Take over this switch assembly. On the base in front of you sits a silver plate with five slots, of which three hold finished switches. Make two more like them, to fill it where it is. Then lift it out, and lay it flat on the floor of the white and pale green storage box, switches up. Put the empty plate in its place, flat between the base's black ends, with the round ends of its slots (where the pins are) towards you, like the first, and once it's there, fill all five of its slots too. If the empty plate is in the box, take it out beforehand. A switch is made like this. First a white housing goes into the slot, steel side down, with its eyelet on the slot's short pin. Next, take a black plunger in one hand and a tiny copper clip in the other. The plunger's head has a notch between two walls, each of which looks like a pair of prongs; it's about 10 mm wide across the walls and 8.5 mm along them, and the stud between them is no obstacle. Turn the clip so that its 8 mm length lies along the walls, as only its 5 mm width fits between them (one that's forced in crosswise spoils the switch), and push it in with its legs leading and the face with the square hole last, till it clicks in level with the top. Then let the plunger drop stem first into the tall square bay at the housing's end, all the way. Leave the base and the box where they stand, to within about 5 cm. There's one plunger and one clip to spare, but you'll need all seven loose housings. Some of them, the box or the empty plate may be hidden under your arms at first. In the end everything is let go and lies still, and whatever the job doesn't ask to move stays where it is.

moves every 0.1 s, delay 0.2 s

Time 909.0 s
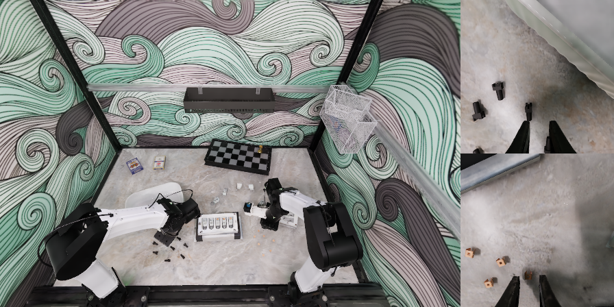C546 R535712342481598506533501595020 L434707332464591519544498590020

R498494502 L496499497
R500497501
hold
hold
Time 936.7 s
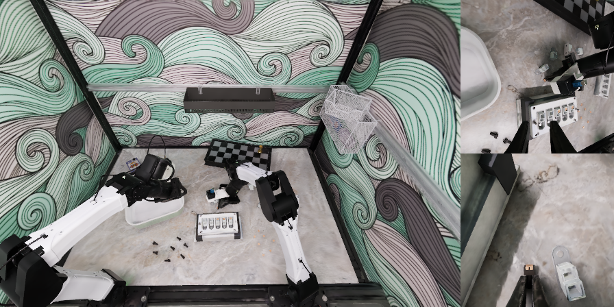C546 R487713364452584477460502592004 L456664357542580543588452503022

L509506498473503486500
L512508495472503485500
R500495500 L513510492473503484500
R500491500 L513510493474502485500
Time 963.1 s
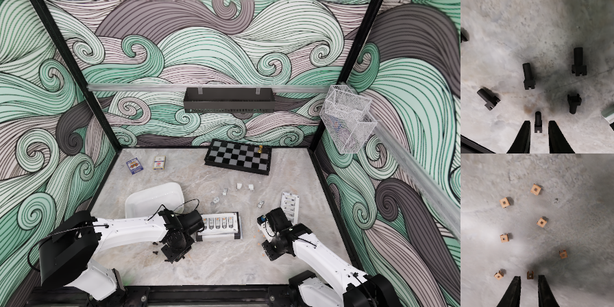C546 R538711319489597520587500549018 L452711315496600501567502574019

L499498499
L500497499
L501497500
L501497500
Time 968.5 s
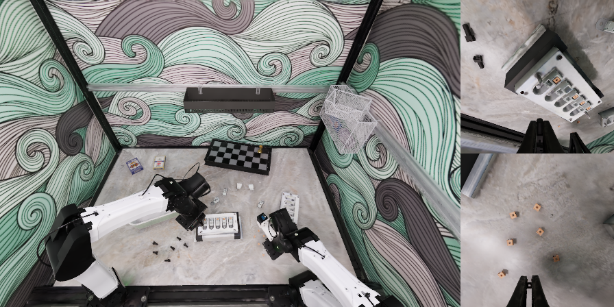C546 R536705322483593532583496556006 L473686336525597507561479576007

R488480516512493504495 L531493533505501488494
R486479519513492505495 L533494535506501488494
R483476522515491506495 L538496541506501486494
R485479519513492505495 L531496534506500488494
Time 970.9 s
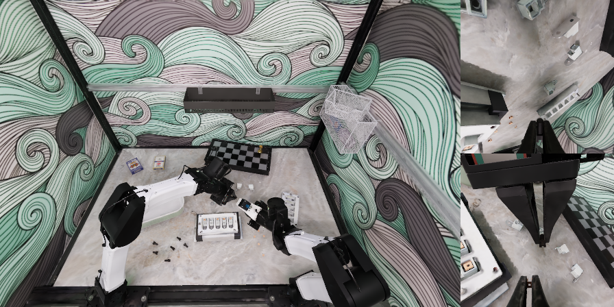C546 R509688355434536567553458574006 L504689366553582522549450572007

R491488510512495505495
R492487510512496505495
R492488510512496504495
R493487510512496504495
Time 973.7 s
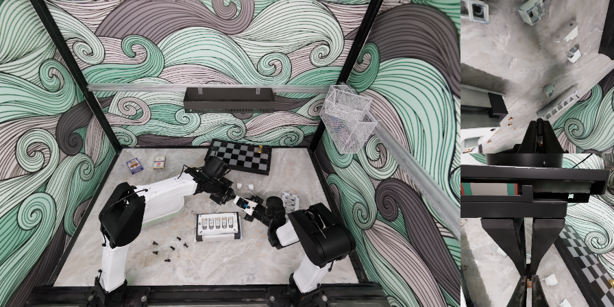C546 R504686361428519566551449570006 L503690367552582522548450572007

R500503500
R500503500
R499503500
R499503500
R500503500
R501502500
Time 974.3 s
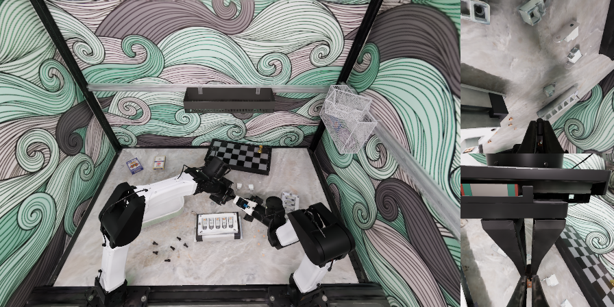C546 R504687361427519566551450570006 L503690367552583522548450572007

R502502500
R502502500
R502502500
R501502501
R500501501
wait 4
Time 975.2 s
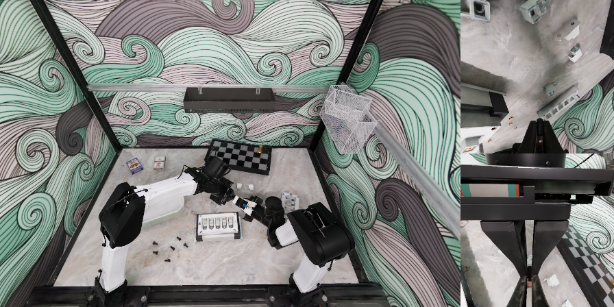C546 R504687361428520566551450570006 L503690367552582522548450572007

R499501501
R499500501
R499500501
hold
hold
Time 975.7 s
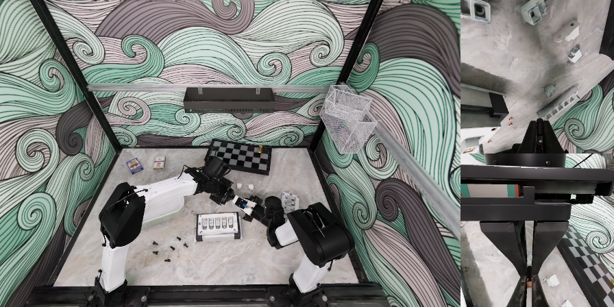C546 R503687362428520567551450570006 L503690367552583522548450572007

hold
R499500500
R498500501
hold
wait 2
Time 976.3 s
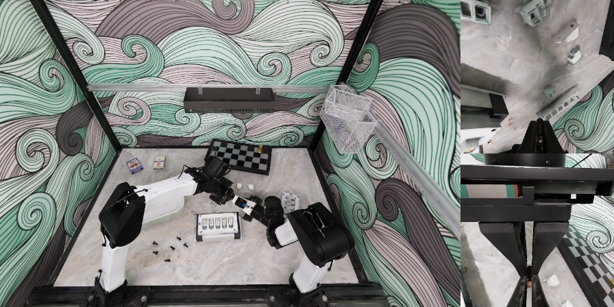C546 R503687362428520567551450570006 L502690367552583522548450572007

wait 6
L502500499
L502500498
L502500498
L502500498
L501500499
R499500500 L501500499
L501500498
L502500498
L502500498
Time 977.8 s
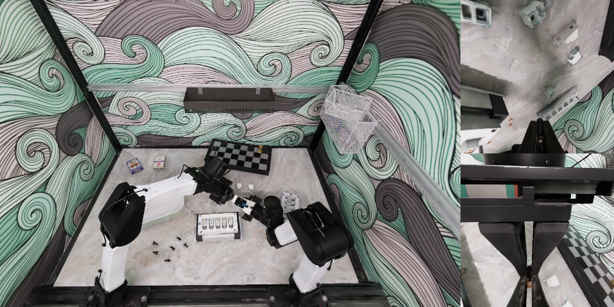C546 R503687362428520567551450570006 L502690367552583523548450572007

L501499499
L502499499
L502499499
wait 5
R498501501
R497503503
R497503502
R498503501 L502499498
R500503500 L503499496
R500503500 L503499496
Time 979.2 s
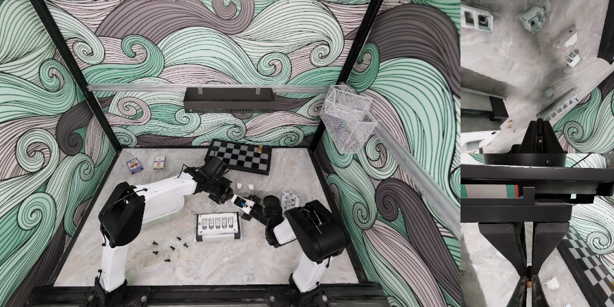C546 R502687363428519567551450570006 L501690368551583523547450573007

R499504500 L504499496
R499504500 L504499496
R499504500 L504499496
R500504500 L504499496
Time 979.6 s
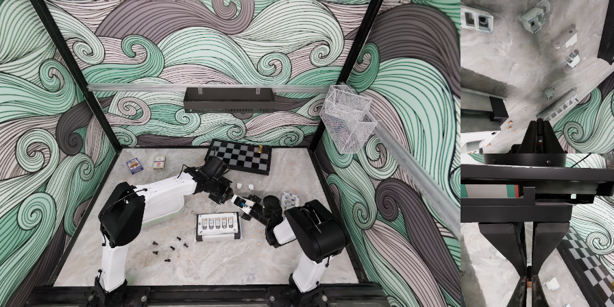C546 R502687363428519567551450570006 L501690368551583524547450573007

R500504500 L504499496
R499504500 L504499496
R499506501 L504499496
R498508502 L504499496
R498510503 L504499496
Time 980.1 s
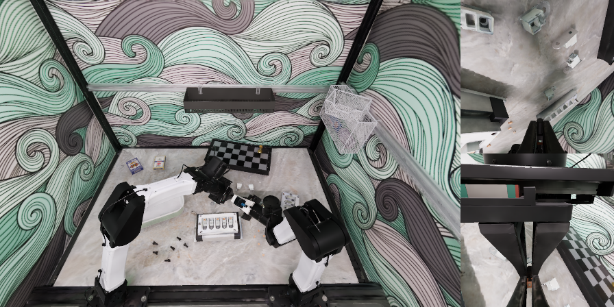C546 R502687363428519567551449569006 L501690368551583524547450573007

R498511503 L504499495
R499511502497500499495 L505499494
R500510501496501498495 L507498493499503498494
R500510500496501498495 L507498492498503498494
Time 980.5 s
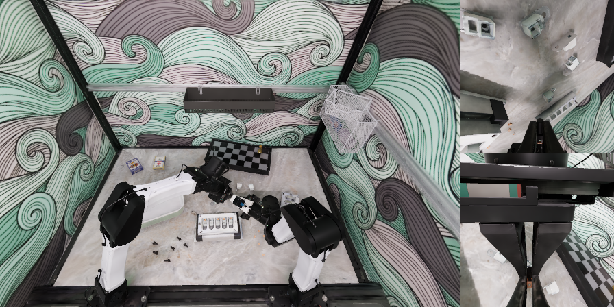C546 R501688364427517567551448569006 L500690369550583525547450573007

R501510500496501498495 L508498492498503498494
R501510500496501498495 L508498492498503498494
R501510500496501498495 L508498492499503498494
R501510500496501498495 L508498492499503498494
R501510500496501498495 L508498492499503498494
R501510500496501498495 L508498492499503498494
R501510500496501498495 L508498492499503498494
R501510500496501498495 L508498492499503498494
R501510500496501498495 L508498492499503498494
R501510500496501498495 L508498492499503498494
R502509498495501498495 L508498492499503498494
R503508496495501498495 L508498492499503498494
R505505495495501498495 L508498492499503498494
R506501494496501498495 L508498492499503498494
R505501494497501498495 L507498493499503498494
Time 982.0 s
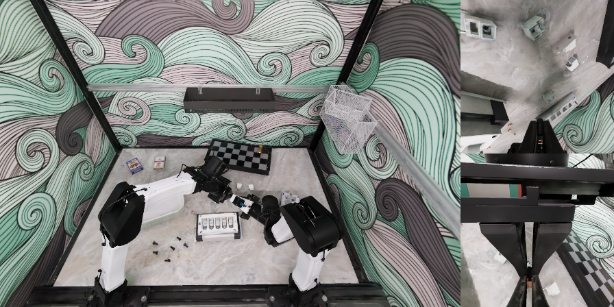C546 R501688364427518566551449569006 L500690369549583525547451573007

R505501495 L507498494499503498494
R504501496 L506498495499502498494
R504502497 L506498495
R504502497 L506498495
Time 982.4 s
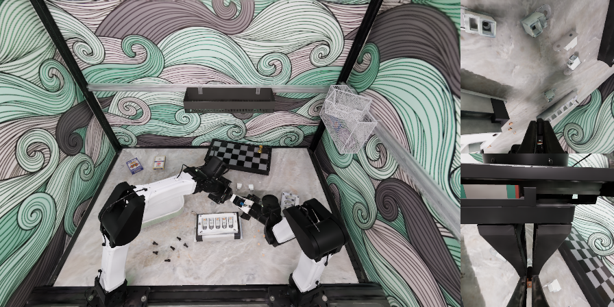C546 R501688364428520566551450570006 L501690369550583524547451573007

R504502497 L506498495
R504502497 L506498495499502498494
R503502497 L506498495499502498494
R503502497 L506498495499502498494
R503502497 L506498495499502498494
R503503497 L506498495499502498494
R503503497 L506498495499502498494
R503503497 L506498495499502498494
R503503498 L506498495499502498494
R503503498 L506498495499502498494
R503503498 L506498495499502498494
R502505499 L506498495499502498494
R501507500 L506498495499502498494
R500508501 L506498495499502498494
R500510502 L506498495499503498494
R500510502 L506498494499503498494
R501509501 L507497494499503498494
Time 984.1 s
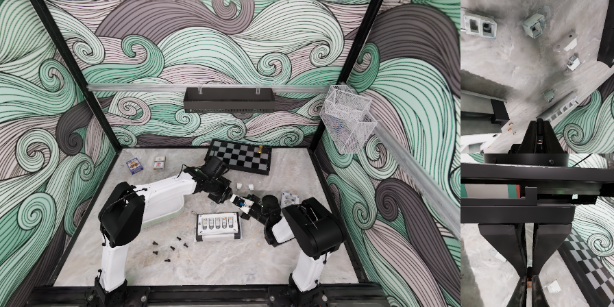C546 R501688364427518566551449570006 L500691369549584524547451573007

R501508501497501499495 L507496494499503498494
R501508501497501498495 L507496493499503497494
R501508501497501498495 L507496493499503497494
R501508501497501498495 L507496493499503498494
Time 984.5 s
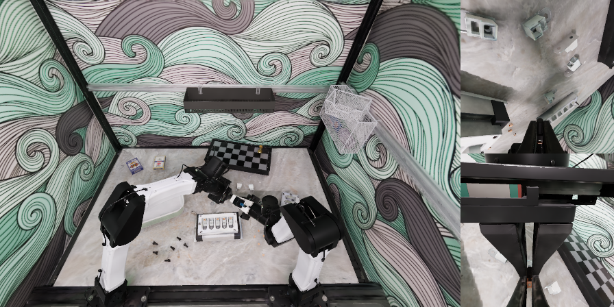C546 R501688364427518566551449569006 L500691369549584524547451573007

R501508501497501498495 L507496493499503498494
R501508501497501499495 L507496494499503497494
R501508501497501499495 L507496494499503497494
R501508501497501498495 L507496493499503498494
R501508501497501498495 L507496493499503498494
R501508501497501498495 L507496493499503497494
R501508501497501498495 L507496493499503498494
R503507497496501498495 L507496493499503498494
R505506493495501498495 L507496493499503497494
R508504490495501498495 L507496493499503497494
R510501487495501498495 L507496494499503498494
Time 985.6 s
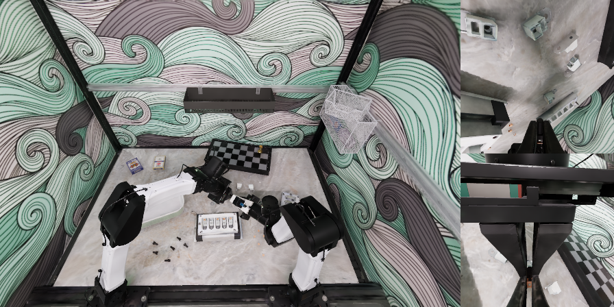C546 R501688364427518566551449570006 L500691369549584524547451573007

R511496487497501499495 L506497495
R511491488500501499495 L503497498
R508491492 L501497502
R506492495 L498498505
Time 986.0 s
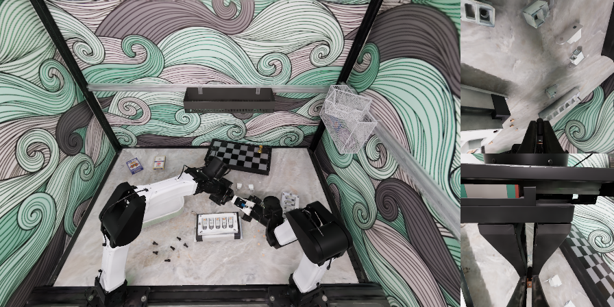C546 R503688361429522566551451571006 L503691366552583521549451572007

R504493497 L496498507
R503493497503499500495 L496499507502498501494
R504493497503499500495 L496499506502498501494
R503494497503499500495 L496499506502498501494
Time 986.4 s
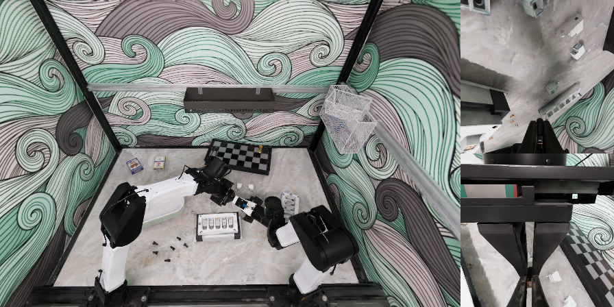C546 R504687361429523567551452571006 L504690366553582520549451572007

R502494496503499501495 L496500506502498501494
R500495496502498501495 L495501506502498502494
R499496497 L494501507502497502494
R499496498 L494501507502497502494
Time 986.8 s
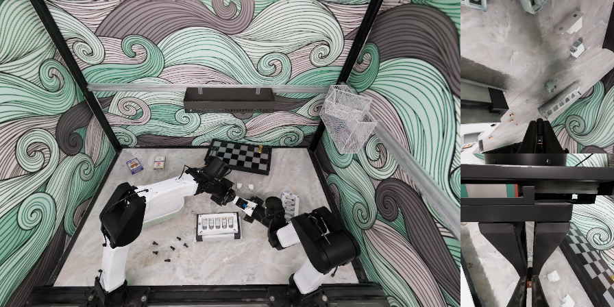C546 R505687360429522567551451571006 L504690365554582519549451572007

R498497498 L493502507502497502494
R498497498 L493502507501497502494
R498497499 L493502507501497502494
R499497500 L494502506501497502494
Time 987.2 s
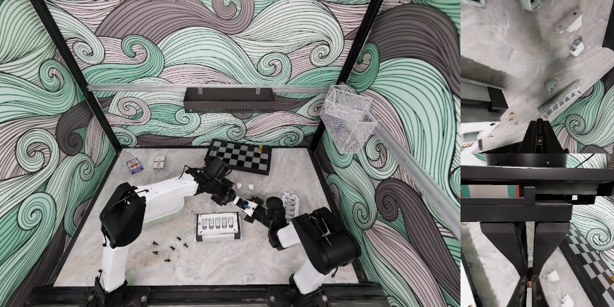C546 R505686360429522567551451571006 L505689365554582519549451572007

R500497500 L494502506501498502494
R500498500 L495502505
R499498500 L495502504
R499498500 L496502503
R500498500 L497502502
R500498500 L497502502
L498501501
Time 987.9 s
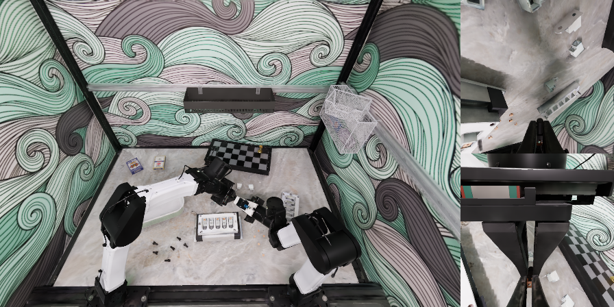C546 R505686360428521566551451571006 L504690366553582521549450572007

R502503502 L500501498
R503506502498503498495 L500501498
R503507502498503498495 L500501498
R503507502498503498495 L500501498
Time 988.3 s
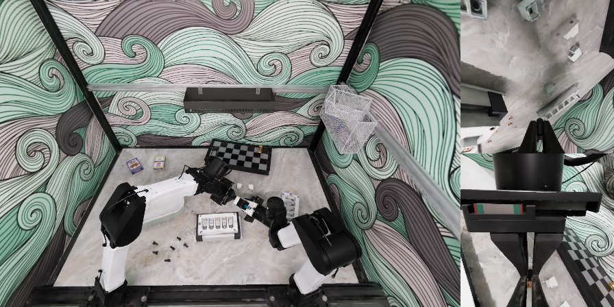C546 R504684359426518565550450570006 L503690367552582522549450572007

R503506502498503499495 L500501498
R502506501498502499495 L500501498
R501505500 L500501498
R500505499
R500504499
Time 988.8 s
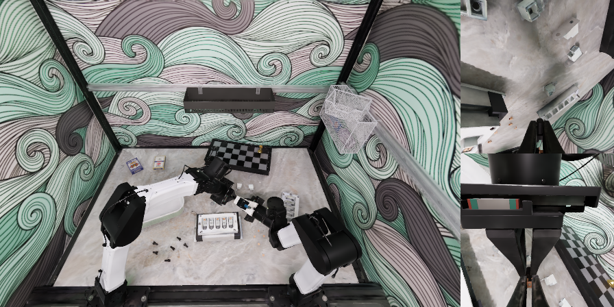C546 R505685360428519567551450570006 L503690366552583522549450572007

R499503499
R499502500
hold
hold
hold
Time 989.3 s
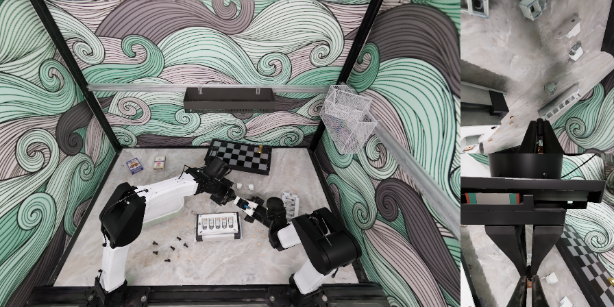C546 R505686360428520567551450570006 L503690366552583521549451572007

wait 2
R499501502
R498503503
R498502504
R497498505
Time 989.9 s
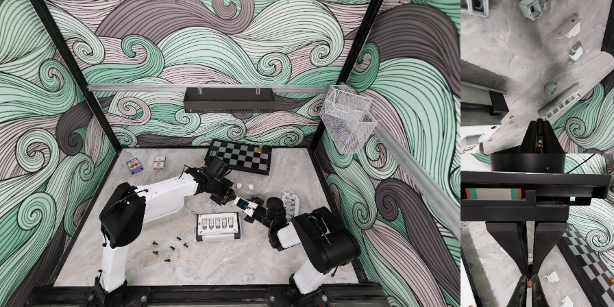C546 R505687360428522566551451571006 L503690366552583521549451572007

R498498505 L502499499
R497498506 L502499499
R498498505 L502499500
R499499504 L502499500
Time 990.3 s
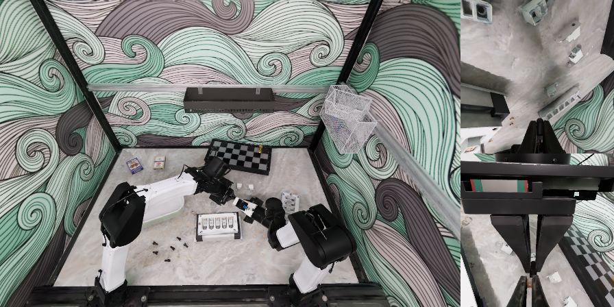C546 R504687360428521566550450571006 L502690367551583521549451572007

R499499503 L502499500
R500499503 L502499500
R500499503 L502499500
R500499503 L502499500
R500500502 L502499500
hold
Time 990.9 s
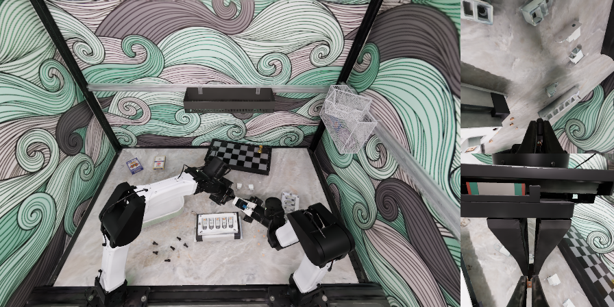C546 R503687361428520566550450570006 L502690367551583521549451572007

hold
hold
hold
hold
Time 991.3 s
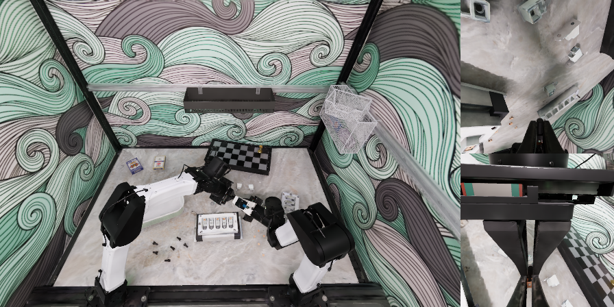C546 R503687361428520567551450570006 L503690367552583521549451572007

hold
R499501500
R498501500
R498501500
R498501500
R498500500
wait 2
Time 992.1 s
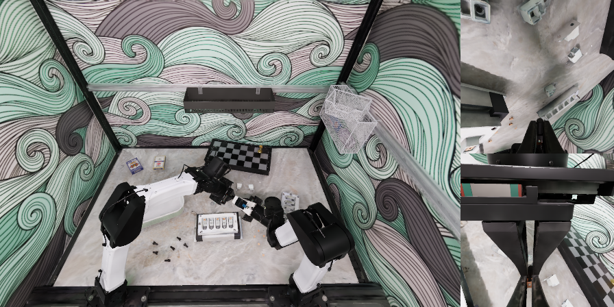C546 R503687361428520567551450570006 L503690367552583522549451572007

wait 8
R499500500
R497500500
R498500500
R498500500
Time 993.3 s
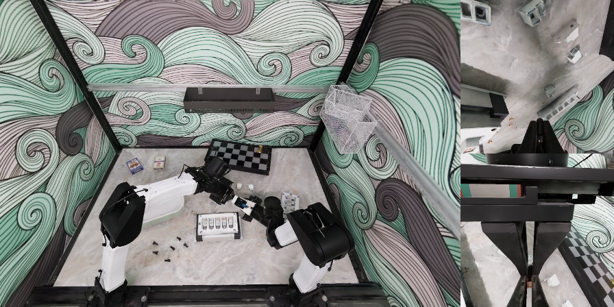C546 R503687362429520567551450570006 L502690367551583522549451572007

L502500499
L502500499
L502500499
L502499499
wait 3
L501499499
R499498500 L502499499
R499498500 L502499499
L501499499
R499498500 L501499499
R498498501 L501499499
R499498501 L501499499
R499498501 L501499499
R499498500 L502499499
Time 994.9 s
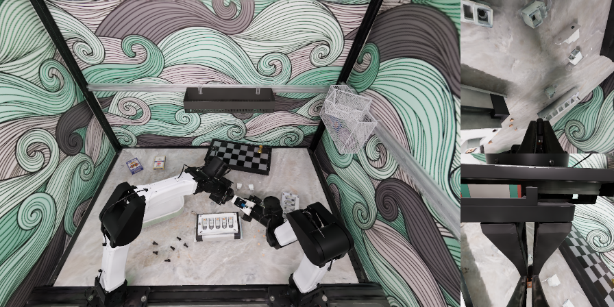C546 R503687362429521567551450570006 L502690367551583522548451573007

L502499499
L502499499
L502499499
L502499499
L502499499
L501499499
L501499499
L501499499
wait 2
R498498501
R498498501
R498498501
R498498501 L501499499
R498498500 L502499499
R498498500 L502499499
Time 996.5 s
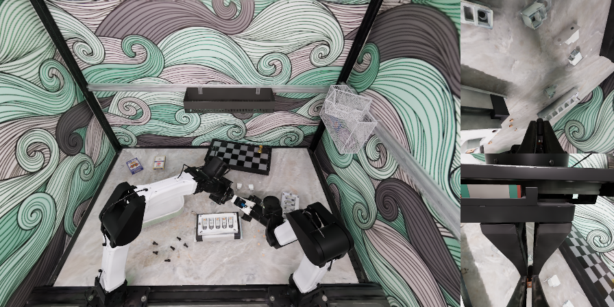C546 R502687362429521567551450570006 L502690367551583522548451573007

R498498500 L502500498
R498498500 L502500498
R498498500 L502499498
R498498500 L502499498
R499498500 L502500498
R498498500 L502499498
R498498500 L502499498
R498498500 L502499498
R498498500 L502499498
R497500501 L502499498
R496501503 L502500498
R496501502 L502500498
R497501501 L503499497
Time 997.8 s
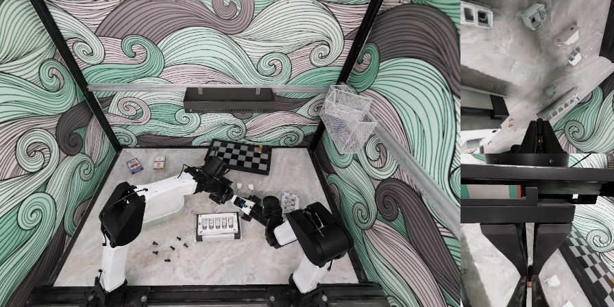C546 R502687363429521567551450570006 L501690368551583523548451573007

R498502500 L504499496
R498502500 L504499496
R499503500 L503500496
R499503500 L504500496
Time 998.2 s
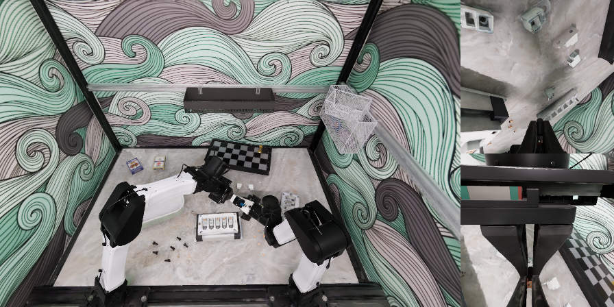C546 R502687363429520567551450569006 L501690368551583523548451573007

R499503500 L504499496
R499503500 L504500495
R499503500 L504499495
R499504500 L504499496
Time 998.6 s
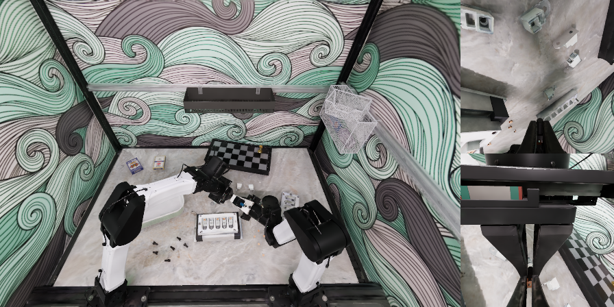C546 R502687363429520567552449569006 L501690368551583523548451573007

R498505501 L504500495
R497507502 L504499495
R496509503 L504499495
R496510504 L505499494
R497510502 L506499493
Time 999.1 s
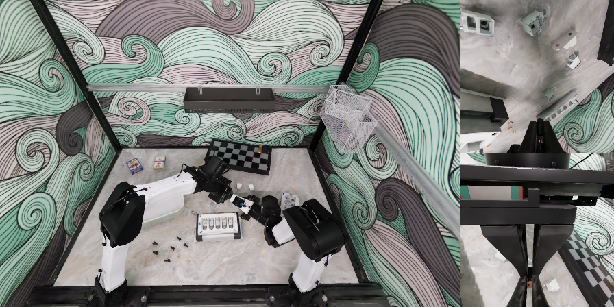C546 R501687364428518567552449569006 L500690369550583524547451573007

R499510500497500499495 L507499491499503498494
R500510499497500498495 L509499489498503498494
R500510499496500498495 L509499489498503498494
R500509499496500498495 L509499490498503498494
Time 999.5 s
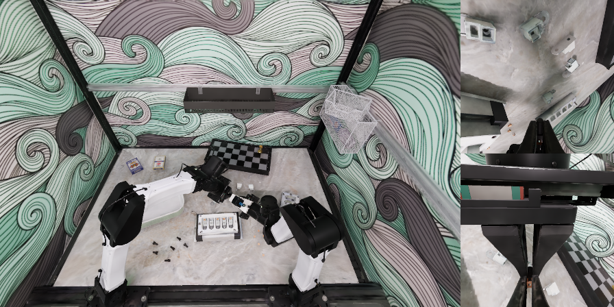C546 R500687365428518567552449568006 L500690370549584525547451573007

R500509499497500498495 L509499489498503498494
R500510499496500498495 L509499489498503498494
R500509499497500498495 L509499489498503498494
R500510499497500498495 L509499489498503498494
R500509499497500498495 L509499489498503498494
R500509499497500498495 L509499489498503498494
R500509499496500498495 L509499489498503498494
R500509499497500498495 L509499490498503498494
R501509496496500498495 L509499489498503498494
R503508494495500498495 L509499489498503498494
R504504493496500498495 L509499489498503498494
R505500492497500498495 L509499490498503498494
R505500493 L508499490498503498494
R504500494 L508499491499503498494
R503501495 L507499492499502498494
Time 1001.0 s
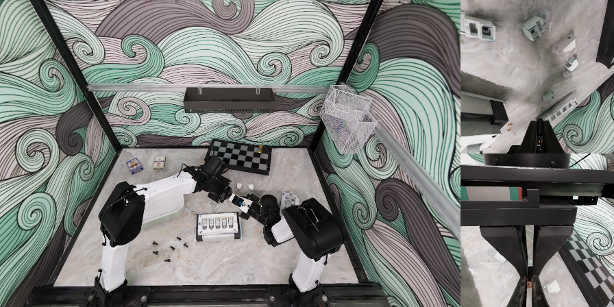C546 R501687364429520567551450570006 L500690369550583524547451573007

R503501495 L507499492499502498494
R503501495 L507499492499502498494
R503501495 L507499492499502498494
R503501495 L507499492499502498494
R503501495 L507499492499502498494
R503501495 L507499492499502498494
R502501495 L507499492499502498494
R502502495 L507499492499503498494
R502502496 L507499492499503498494
R502502496 L507499492499502498494
R502502496 L507499492499502498494
R502502496 L507499492499502498494
R502502496 L507499492499502498494
R501504497 L507499492499502498494
R500506498 L507499492499502498494
R499507499 L507499492499502498494
R499509500 L507499492499503498494
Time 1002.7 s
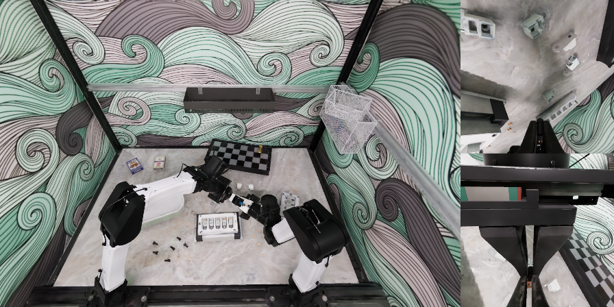C546 R501687364429520567552450569006 L500690369550583524547451573007

R499509500 L507499491499503498494
R499509499 L507499490498503498494
R500509499 L508499490498503498494
R500508499497500499495 L508499490498503498494
